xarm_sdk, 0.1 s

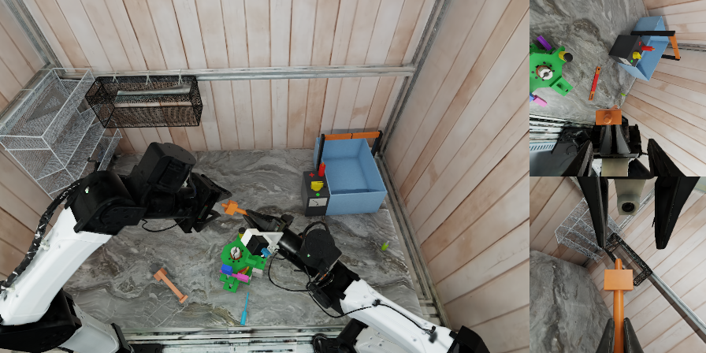R 242 -51 322, 62 78 12, 50 -51 70, 10. L 233 7 388, 43 -53 -73, 48 -54 69, 49. Camera -115 -96 903, 63 1 -78, -2 -100 -3
right.set_servo_cartesian([242.2, -50.9, 321.6, 80.1, -45.1, 148.4])
right.set_gripper_position(87)
left.set_servo_cartesian([233.2, 6.9, 388.3, 136.5, 1.4, 40.5])
left.set_gripper_position(447)

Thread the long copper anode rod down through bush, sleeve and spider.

right.set_servo_cartesian([242.0, -53.5, 336.8, 76.3, -44.8, 150.5])
right.set_gripper_position(0)
left.set_servo_cartesian([233.2, 6.9, 388.4, 136.4, 1.5, 40.6])
left.set_gripper_position(455)
